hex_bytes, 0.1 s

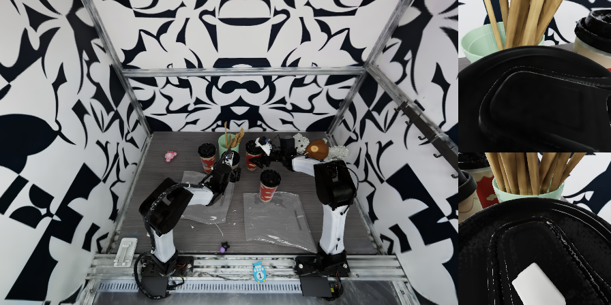R 124 781 613, -84 38 39, 41 -1 91, 77. L 4 783 549, 27 37 89, 96 0 -28, 78. Camera 895, 0 78 62, 100 0 0

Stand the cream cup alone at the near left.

8677FF7E380080080025084D7FC7E1800800800249
